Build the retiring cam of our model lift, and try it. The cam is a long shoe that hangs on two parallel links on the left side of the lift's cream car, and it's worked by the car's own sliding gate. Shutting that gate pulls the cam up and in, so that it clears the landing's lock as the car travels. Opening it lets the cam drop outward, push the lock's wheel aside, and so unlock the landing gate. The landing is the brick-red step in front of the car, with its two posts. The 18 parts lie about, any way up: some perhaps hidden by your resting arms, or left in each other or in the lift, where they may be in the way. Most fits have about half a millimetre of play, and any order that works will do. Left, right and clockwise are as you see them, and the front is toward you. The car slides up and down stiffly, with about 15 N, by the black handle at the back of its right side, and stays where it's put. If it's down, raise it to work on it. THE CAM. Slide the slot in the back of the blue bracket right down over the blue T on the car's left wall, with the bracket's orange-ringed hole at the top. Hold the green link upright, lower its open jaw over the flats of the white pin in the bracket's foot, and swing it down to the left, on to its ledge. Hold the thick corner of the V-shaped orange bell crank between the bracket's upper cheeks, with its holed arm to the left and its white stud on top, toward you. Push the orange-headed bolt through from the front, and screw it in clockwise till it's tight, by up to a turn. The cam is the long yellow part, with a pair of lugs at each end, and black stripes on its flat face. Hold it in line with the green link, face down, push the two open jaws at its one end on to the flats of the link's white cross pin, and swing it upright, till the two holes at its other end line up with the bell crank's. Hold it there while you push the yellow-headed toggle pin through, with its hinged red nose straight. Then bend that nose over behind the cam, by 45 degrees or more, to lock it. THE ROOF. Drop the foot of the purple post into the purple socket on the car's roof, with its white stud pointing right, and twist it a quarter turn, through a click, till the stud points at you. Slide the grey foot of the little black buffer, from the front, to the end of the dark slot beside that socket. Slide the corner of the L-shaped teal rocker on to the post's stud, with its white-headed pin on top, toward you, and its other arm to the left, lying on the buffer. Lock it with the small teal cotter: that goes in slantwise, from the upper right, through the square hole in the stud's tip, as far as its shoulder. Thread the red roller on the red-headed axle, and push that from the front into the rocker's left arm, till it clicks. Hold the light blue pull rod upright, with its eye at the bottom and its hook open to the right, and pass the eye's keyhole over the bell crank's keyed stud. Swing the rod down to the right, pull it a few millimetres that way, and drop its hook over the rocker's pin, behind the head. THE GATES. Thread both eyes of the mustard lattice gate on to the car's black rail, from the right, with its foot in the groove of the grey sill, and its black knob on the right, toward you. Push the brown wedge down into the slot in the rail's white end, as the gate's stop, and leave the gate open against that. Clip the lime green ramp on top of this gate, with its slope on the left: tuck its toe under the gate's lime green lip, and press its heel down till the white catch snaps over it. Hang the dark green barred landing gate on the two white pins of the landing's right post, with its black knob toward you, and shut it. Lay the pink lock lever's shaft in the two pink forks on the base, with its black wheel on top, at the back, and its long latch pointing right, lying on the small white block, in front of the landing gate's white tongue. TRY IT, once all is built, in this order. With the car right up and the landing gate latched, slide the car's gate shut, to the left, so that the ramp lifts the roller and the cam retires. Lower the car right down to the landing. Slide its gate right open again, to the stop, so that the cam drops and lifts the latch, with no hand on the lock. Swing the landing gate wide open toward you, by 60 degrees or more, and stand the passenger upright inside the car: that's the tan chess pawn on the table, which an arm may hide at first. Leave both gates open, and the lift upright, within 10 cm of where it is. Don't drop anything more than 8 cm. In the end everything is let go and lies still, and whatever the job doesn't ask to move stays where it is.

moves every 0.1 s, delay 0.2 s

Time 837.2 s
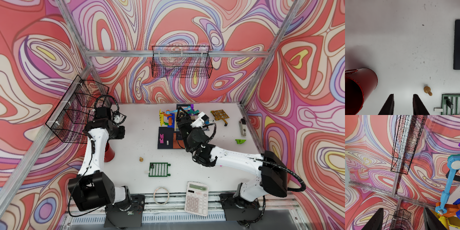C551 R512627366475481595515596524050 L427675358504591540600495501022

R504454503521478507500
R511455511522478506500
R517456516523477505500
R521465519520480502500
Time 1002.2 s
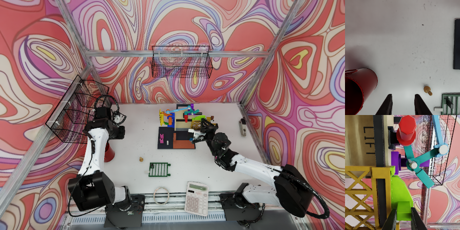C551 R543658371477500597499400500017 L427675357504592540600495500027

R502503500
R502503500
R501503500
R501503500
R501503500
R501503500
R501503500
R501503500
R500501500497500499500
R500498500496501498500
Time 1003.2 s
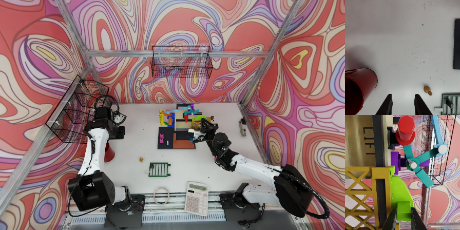C551 R543658371477500597500400500017 L427675357504592540600495500027

R499495501496501498500
R499493501496502498500
R499494501497502498500
R500495501498502498500
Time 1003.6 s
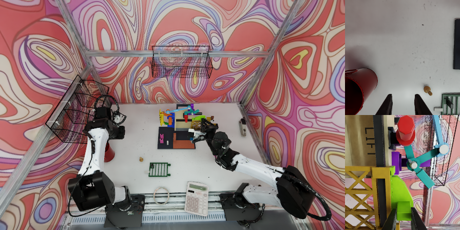C551 R543657371477504597499400504017 L427675357504592540600495500027

R501495501
R501495501
R501494501
R501494501
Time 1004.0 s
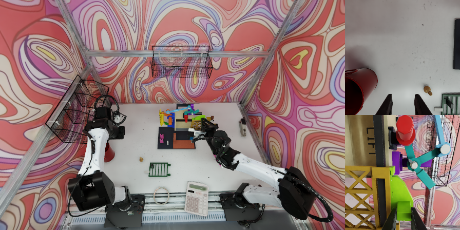C551 R543657371477506597499400506017 L427675357504592540600495500027

R501495501
R501495501
R501495501
R501495501
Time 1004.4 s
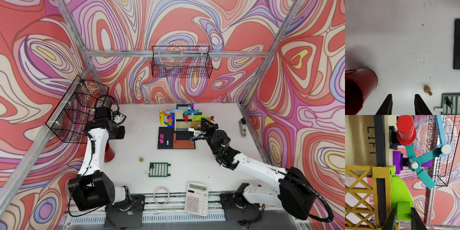C551 R543657371478507597498400507017 L427675357504592540600495500027

R501495501
R501495501
R501495501
R500498500501501500500
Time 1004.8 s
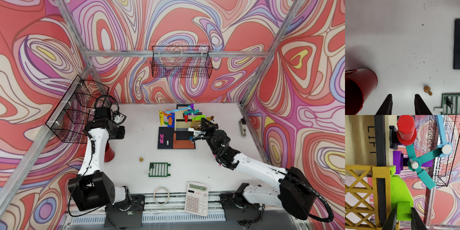C551 R543657371478507597498400507017 L427675357504592540600495500027

R499500499499501499500
hold
hold
hold
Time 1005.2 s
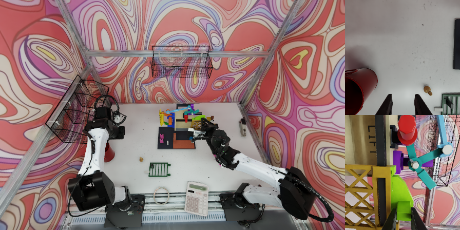C551 R543657371479508597497400507017 L427675357504592540600495500027

hold
hold
R499500500500500501514
R499500500500500501512
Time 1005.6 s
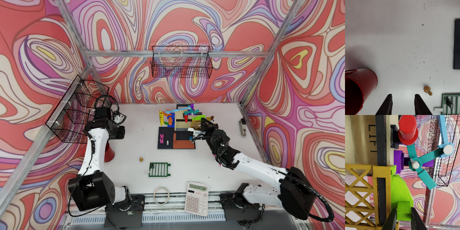C551 R543657371479508598496400508017 L427675357504592540600495500027

R498497500501499502506
R496493500503498503500
R496493500503498503500
R496493500503498503500
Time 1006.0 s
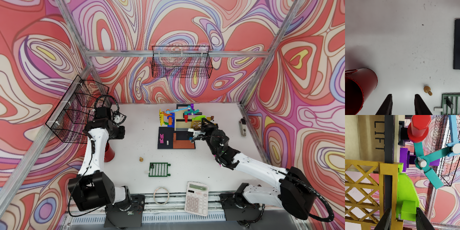C551 R544659371481511598494401510029 L427675357504592540600495500027

R496493500503498503500
R497494500503498503500
R497494500502498503500
R498496499501499502500
R499498499
hold
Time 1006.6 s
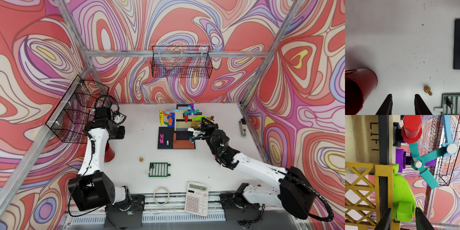C551 R543658371481509598495400508029 L427675357504592540600495500027

hold
R501498492
R502498486
R504497482
R507497486
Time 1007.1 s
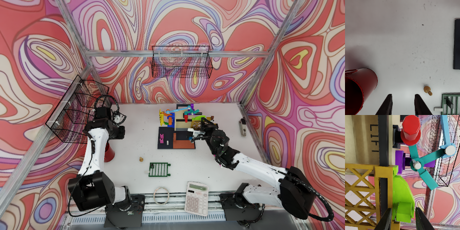C551 R542658370479509597496400508029 L427675357504592540600495500027

R509498489
R509502490
R508504489
R508503489
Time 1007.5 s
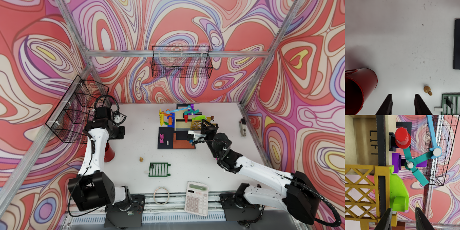C551 R542656366477507597497400506029 L427675357504592540600495500027

R508502490
R509502490
R508502493
R508503495
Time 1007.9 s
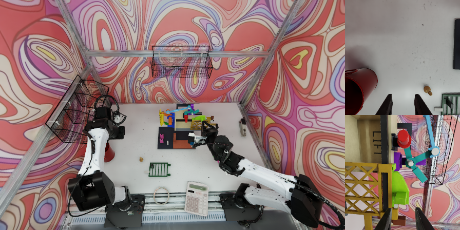C551 R543656363477507597497400506029 L427675357504592540600495500027

R507503498
R506503498
R506503498
R506502498
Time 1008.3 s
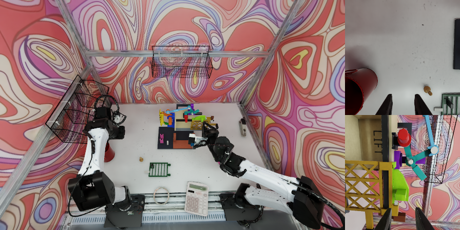C551 R543656362478507597497400507029 L427675357504592540600495500027

R505502499
R503501499
R501502500
hold
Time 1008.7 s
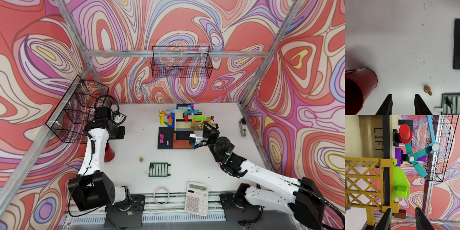C551 R545656361480508598496400508029 L427675357504592540600495500027

hold
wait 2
R511501499497501504500 L509506495496500500500
R523502498495503507500 L519512491493500500500
R533502496492504510500 L527520484488500500500
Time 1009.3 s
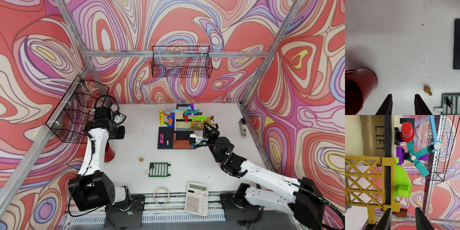C551 R545657361480509598496400509029 L427675357504592540600495500027

R536504495490505511500 L530527477484499500500
R533509494488503510500 L528530473482498501500
R528511493487502510500 L527532472481497501500
R526510492486502510500 L527533471480497502500
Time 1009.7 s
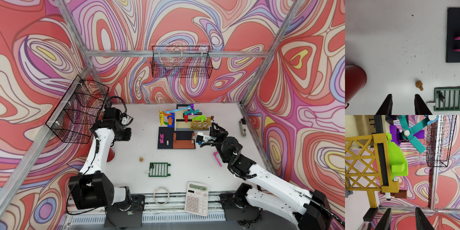C551 R557655359486512598509401514029 L438680354507595530600494497027

R524507491486502511500 L526533471479497502500
R516501493490501509500 L517525477484496502500
R514498493491501510500 L517525476484496502500
R513497493490502510500 L520525475483497503500
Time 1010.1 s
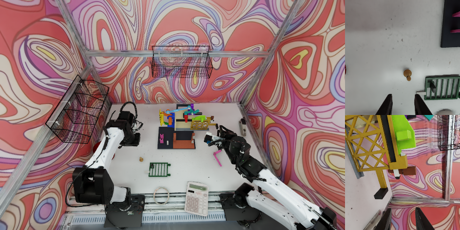C551 R567658357490523597519405525029 L449689347507599514600493496027

R517496492489503512500 L526529471481498503500
R513493494492503510500 L519525475484498503500
R512496493491503511500 L517524474484497502500
R512500492489503511500 L520523474483497502500
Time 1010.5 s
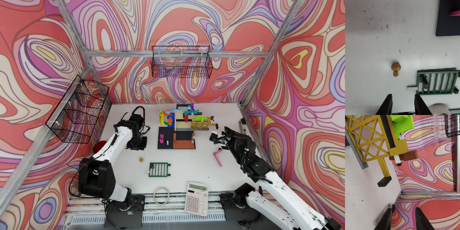C551 R573658355493531595530410532029 L457696342506600501600494495027

R513499492489504512500 L522525473482498502500
R515500491488506514500 L525526470481498502500
R514503490486507516500 L523524470481497502500
R515507491484509517500 L519522473483497502500
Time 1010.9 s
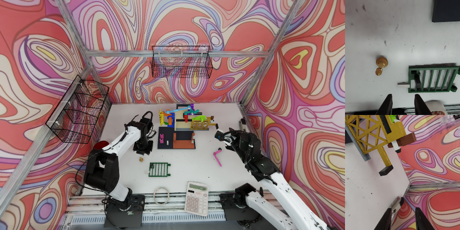C551 R577659353495539592539416538029 L463701338505599491600495496027

R513511493483510518500 L514521476485497501500
R511514494483510518500 L506514482489497501500
R510518495482511518500 L502508486493497501500
R509518496483512518500 L500504490495498501500
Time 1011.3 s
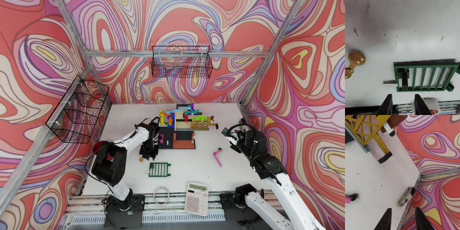C551 R584661350499552586558431543029 L470708333505597477600495497027

R508515496484513518500 L499504490495499502500
R507513498485513518500 L498503490495499502500
R507513499485514518500 L498503490495499502500
R506511500486515518500 L498503490495499502500
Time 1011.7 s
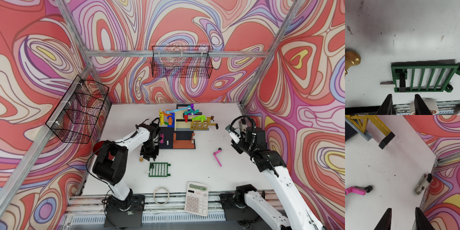C551 R588669350502567574574449544029 L470709333505597477600494498027

R505510501487516518500 L498502491496500502500
R504509503487516518500 L498501493497500501500
R504508505487517517500 L498500496
R503506508487517517500 L498499498
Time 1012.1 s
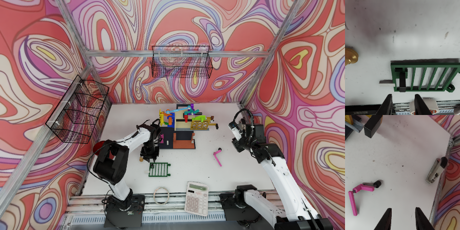C551 R590673350503577563587467536029 L470710331504597474600495498027

R502504510488518518500
R502502512489518517500
R500499513490516516500
R499498511492513514500
